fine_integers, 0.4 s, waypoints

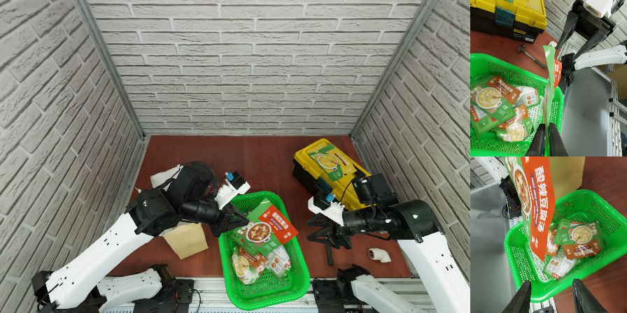R 109 -149 283, 7 77 -64, 94 -26 -21, 40. L 115 40 327, 2 -83 -56, -81 -34 48, 3. Camera -121 59 883, 63 1 -78, 1 -100 0
10899,-14869,28251,-19512,-13436,-7121,4005,11517,3993,32719,19839,-9955,5570,311

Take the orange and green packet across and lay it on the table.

15008,-21088,25432,-23243,-14869,-6644,3962,20389,8128,36400,22562,-4164,6351,0
